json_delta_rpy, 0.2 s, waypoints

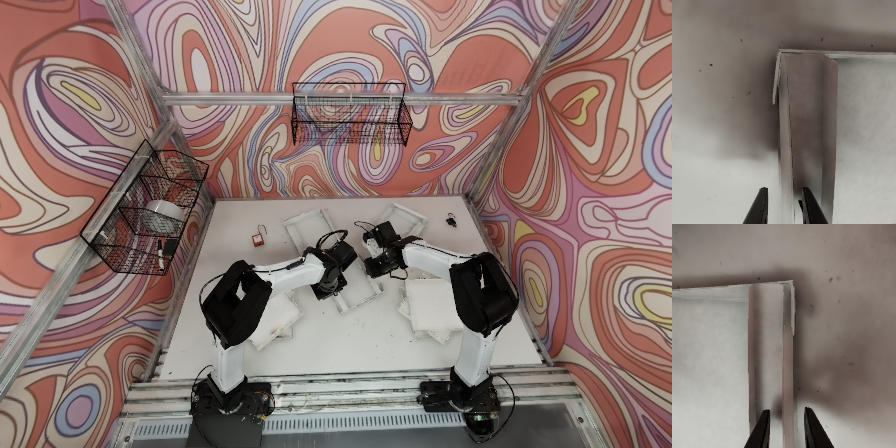R 371 -96 39, 26 29 -92, 43 -89 -16, 22. L 301 48 37, 24 -3 -97, 46 -88 14, 22. Camera -118 37 871, 64 -1 -77, -1 -100 1

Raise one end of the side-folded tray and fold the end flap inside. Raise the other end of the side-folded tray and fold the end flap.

{"right": {"position": {"x": 1.9, "y": -0.2, "z": -6.9}, "rotation": {"roll": 0.1, "pitch": 0.5, "yaw": 0.0}}, "left": {"position": {"x": 0.7, "y": 0.3, "z": -5.8}, "rotation": {"roll": -0.2, "pitch": -0.2, "yaw": 0.0}}}
